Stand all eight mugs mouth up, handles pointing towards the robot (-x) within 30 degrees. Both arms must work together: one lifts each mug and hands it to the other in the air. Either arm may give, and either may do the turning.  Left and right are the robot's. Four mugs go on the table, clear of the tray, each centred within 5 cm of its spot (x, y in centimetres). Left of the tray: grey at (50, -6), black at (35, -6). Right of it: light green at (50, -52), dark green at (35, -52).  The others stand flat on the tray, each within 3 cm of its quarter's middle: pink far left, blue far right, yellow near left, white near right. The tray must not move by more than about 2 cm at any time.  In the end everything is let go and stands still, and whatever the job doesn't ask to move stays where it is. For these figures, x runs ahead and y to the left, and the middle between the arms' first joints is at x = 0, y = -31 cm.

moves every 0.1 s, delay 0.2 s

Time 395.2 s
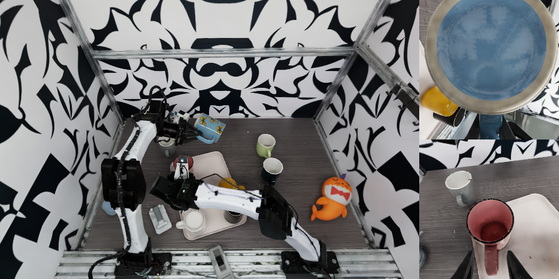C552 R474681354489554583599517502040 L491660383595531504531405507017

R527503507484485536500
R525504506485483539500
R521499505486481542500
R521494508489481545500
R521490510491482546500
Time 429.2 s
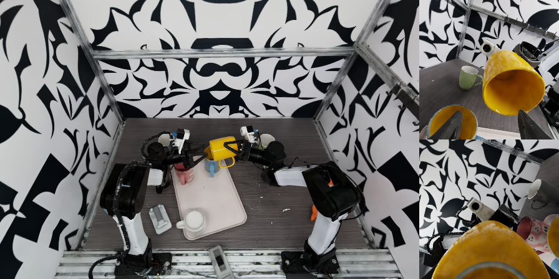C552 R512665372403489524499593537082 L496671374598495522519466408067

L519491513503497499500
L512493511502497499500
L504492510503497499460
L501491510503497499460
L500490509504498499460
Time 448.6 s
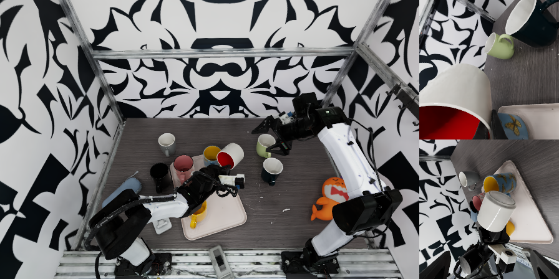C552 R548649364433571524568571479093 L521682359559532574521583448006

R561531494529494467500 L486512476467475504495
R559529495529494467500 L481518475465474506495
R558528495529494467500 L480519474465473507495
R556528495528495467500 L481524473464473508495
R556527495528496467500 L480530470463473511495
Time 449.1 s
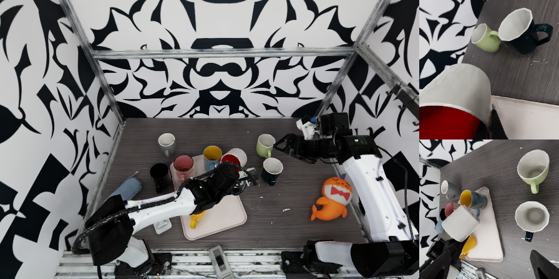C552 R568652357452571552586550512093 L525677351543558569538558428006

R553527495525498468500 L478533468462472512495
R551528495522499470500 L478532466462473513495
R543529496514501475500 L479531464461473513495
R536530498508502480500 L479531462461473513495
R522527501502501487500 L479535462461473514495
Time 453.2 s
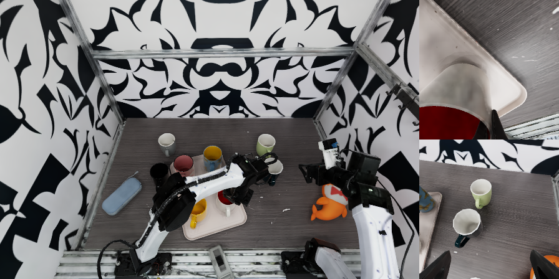C552 R591662351479560577597502525093 L524705331498600498586501450006

L499514499
L496516498
L493514496498500503529
L494510496498500503529
L492505494497500504520
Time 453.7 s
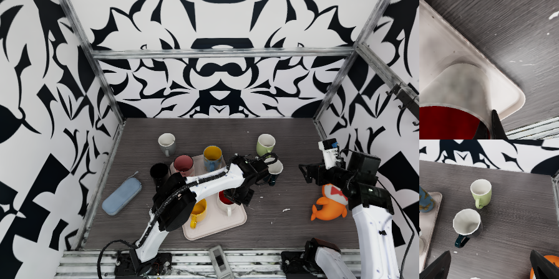C552 R591662351479560577597502525093 L525707332499600499586500450013

L489502492496500505500
L489489492496500505500
L491476493497499504500
L487459488499500501500
L480448481499500500500
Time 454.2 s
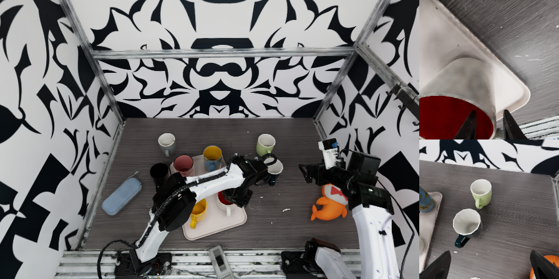C552 R591662351479560577597502525093 L524703331496600498586502450033

L458449470
L445448463
L443463463499500499540
L450479467498500501540
L471496480497500502540
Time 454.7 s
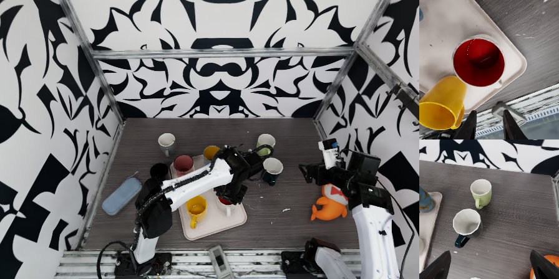C552 R591662351479560577597502525093 L511683324500600500587500451053

L485506488497500503521
L494510494497500503511
L495510494497500503500
L496508495497500502500
L497508495498500502500
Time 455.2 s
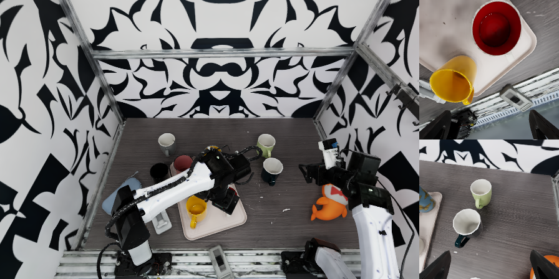C552 R591662351479560577597502525093 L504680320499600500587501451093

L498507496
L499504497
L501501498
L502500498
L502500499
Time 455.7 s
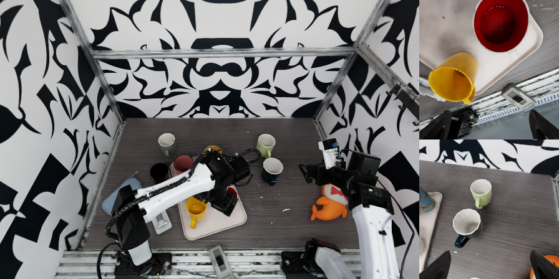C552 R591662351479560577597502525093 L502682319496600498587502451093

hold
hold
hold
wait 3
L489500506499502500474
L480500512499503501474
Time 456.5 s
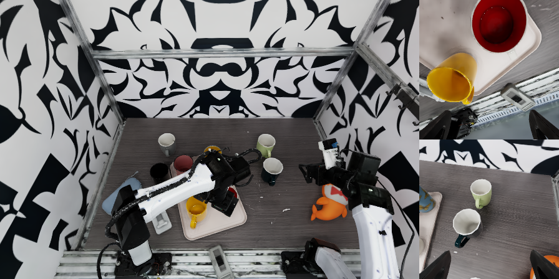C552 R591662351479560577597502525093 L503682319497600498587502451093

L462498523499502501487
L449496534499500501500
L439495540499499501500
L435496540499500502500
L433498539499501502500
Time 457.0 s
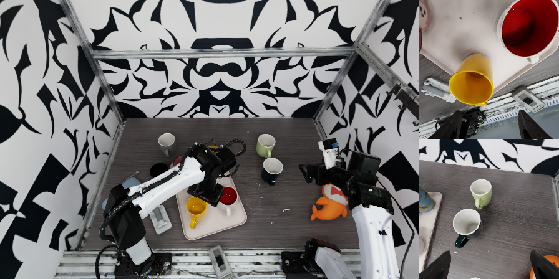C552 R591662351479560577597502525093 L490682329497600496589501455068

L432499539499502502500
L432500540501502501500
L432500541502502501500
L435504545503501500500
L437507551504500500500
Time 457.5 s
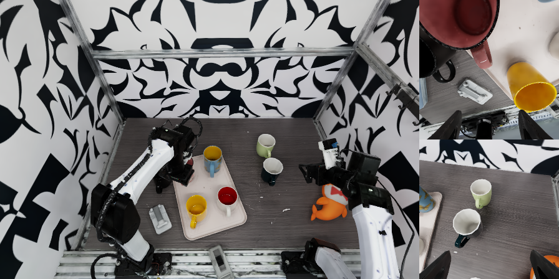C552 R591662351479560577597502525093 L462683345498600495594500465068

L443515554503500500500
L447520553503499499500
L460520543503500499500
L469518535502500499500
L484509524503502500500
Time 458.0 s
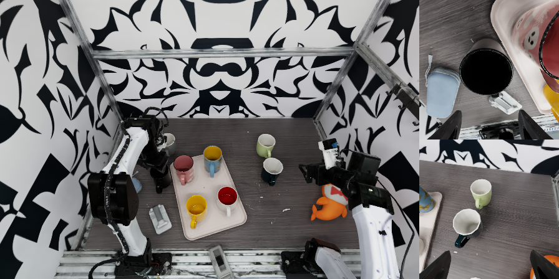C552 R591662351479560577597502525093 L441688361499600495596499473068

L492503517503503500500
L496499510502503500500
L497499508
L497499508
L497499508
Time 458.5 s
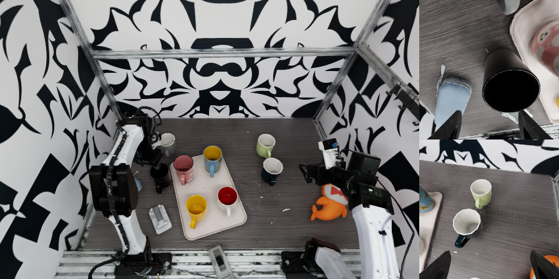C552 R591662351479560577597502525093 L436692366499600496596499473068

L498500506
L498501503
L498501500
hold
hold
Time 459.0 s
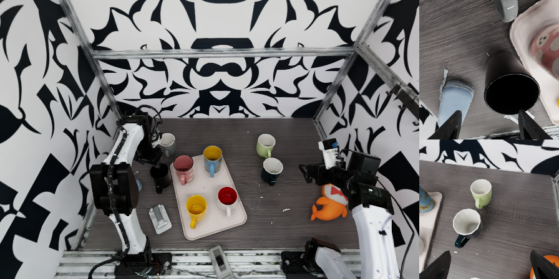C552 R591662351479560577597502525093 L436692368499600497596500471068

hold
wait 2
L500505505502507499500
L501510509504514499500
L501519509504519499500
L501527506502522499500
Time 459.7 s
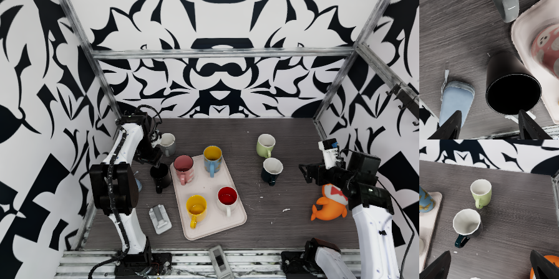C552 R591662351479560577597502525093 L435692369500600499594500467068

L502531502500519499500
L501531502500515499500
L502528500500509499500
L501525499499505499500
L501520498499503499500
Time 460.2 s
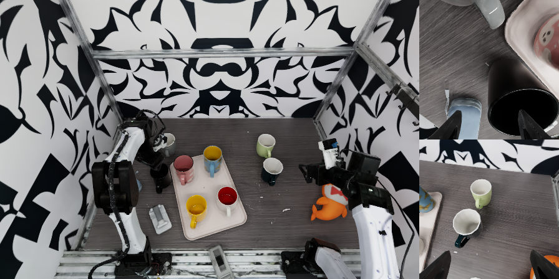C552 R591662351479560577597502525093 L435701370501600500586499448068

L501517497
L501512496
L502508496
L501506496499500500460
L502506496499500500460
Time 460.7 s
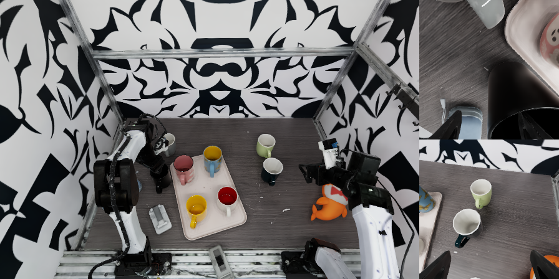C552 R591662351479560577597502525093 L435704370501600500584499446068

L501506496499500500460
L502506495498500500471
L502506495498500500482
L501506495498500500494
L501506495498500500494
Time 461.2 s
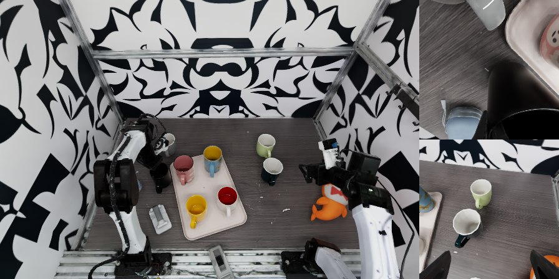C552 R591662351479560577597502525093 L435704371501600500584499446007

L501506495498500499494
L501500493497498499494
L501494491496496499494
L499488488497489499494
L496482488498483499494
L494479486498475500494
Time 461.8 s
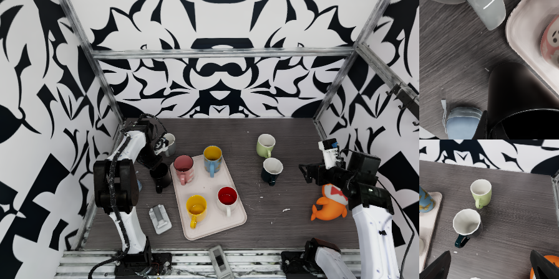C552 R591662351479560577597502525093 L435704370501600500585499448007

L492477486499469500494
L493477489501466501494
L494477492502464502494
L497480495503467502494
L499483498504471501494
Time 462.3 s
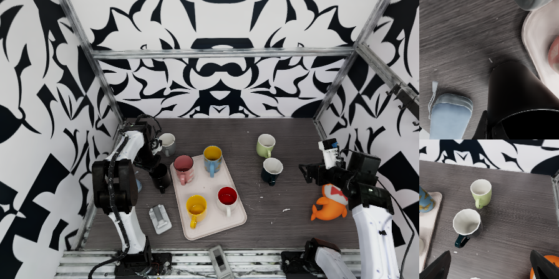C552 R591662351479560577597502525093 L433704367501600496597498478007

L500490496504479501494
L501494495503485501494
L501494497503490501494
L500493498502494501494
L499493499501496501494
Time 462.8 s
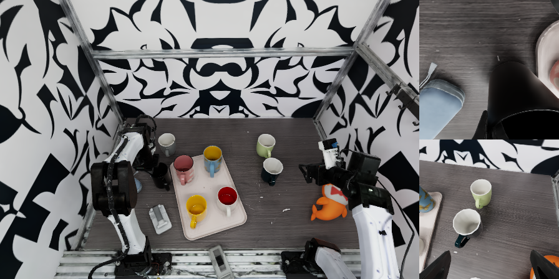C552 R591662351479560577597502525093 L434704366501600497600499501007

L499493498501497501494
L499493498
L499493499
L499493499
L499493499
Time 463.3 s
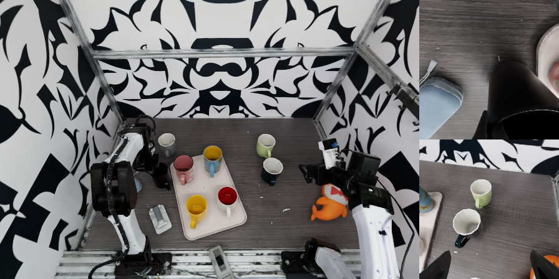C552 R591662351479560577597502525093 L434704365501600497600499504007

L499493499
L499494499
L500494500
L501494501
L501496501
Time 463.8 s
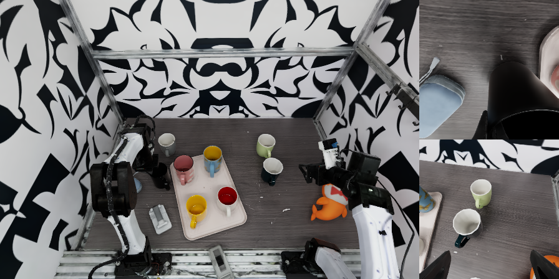C552 R591662351479560577597502525093 L433704365499600496600501505007

L501497502
L501498502
L501499503
L501499503
L500499502
L500499503
L501499503
L501499503
L501499502
L500499502
L501500506501512500494
L501501510500523500494
L501502512500527500494
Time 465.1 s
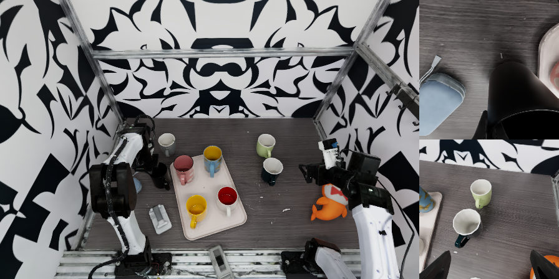C552 R591662351479560577597502525093 L433703365499600497600501505007

L502506512498526500494
L502512505496518500494
L502515500494512500494
L502514497495507500494
L503513498495504500494
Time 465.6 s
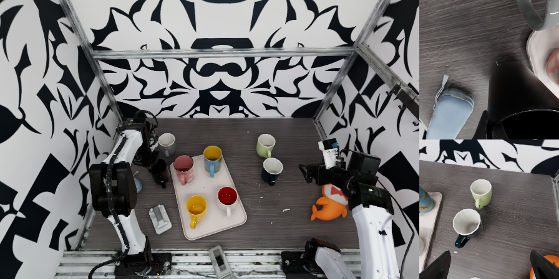C552 R591662351479560577597502525093 L433700369499600501598501480007

L502513498496503500494
L502513498496503500494
L502511498496502500494
L502508498497501500494
L501504499
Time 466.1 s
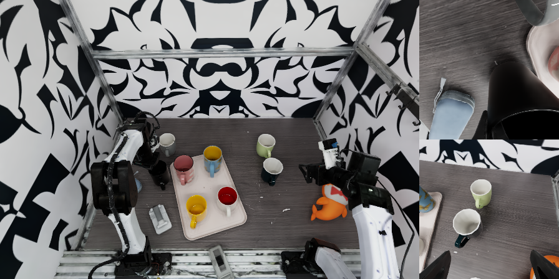C552 R591662351479560577597502525093 L433702369499600499597500477007

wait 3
L500503501
L500506502501500500494
L500509500
L500511498499500500494
L500509496498500500528
L500506495498500500528
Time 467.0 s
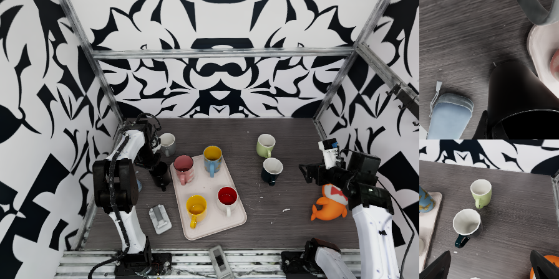C552 R591662351479560577597502525093 L433704369499600498597500476007

L500504491496500500520
L500501488494500500500
L500488486494500500500
L501475487494500500500
L498456482498500499500
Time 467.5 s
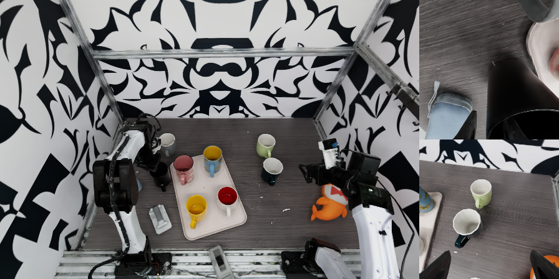C552 R591662351479560577597502525093 L434704368500600495597499476033

L495444473500499499500
L498445450500499500500
L502448434501499501500
L502463435501499502540
L502479442499499502540
